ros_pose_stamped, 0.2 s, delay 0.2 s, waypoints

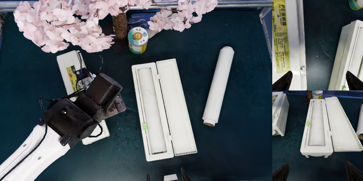R 91 -83 119, 87 11 -48, 13 -99 1, 96. L 306 99 151, 39 -8 -92, 30 -93 21, 96. Camera 151 3 769, 30 -1 -95, -3 -100 0
right_pose: {position: {x: 0.0911, y: -0.0830, z: 0.1194}, orientation: {x: -0.857, y: -0.060, z: -0.511, w: 0.027}}
right_gripper: {position: 0.0961}
left_pose: {position: {x: 0.3058, y: 0.0989, z: 0.1510}, orientation: {x: 0.964, y: 0.172, z: 0.189, w: 0.073}}
left_gripper: {position: 0.0955}

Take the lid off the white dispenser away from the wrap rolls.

right_pose: {position: {x: 0.0914, y: -0.0826, z: 0.1189}, orientation: {x: -0.857, y: -0.061, z: -0.511, w: 0.028}}
right_gripper: {position: 0.0968}
left_pose: {position: {x: 0.3116, y: 0.1467, z: 0.1308}, orientation: {x: 0.969, y: 0.167, z: 0.184, w: -0.002}}
left_gripper: {position: 0.0967}
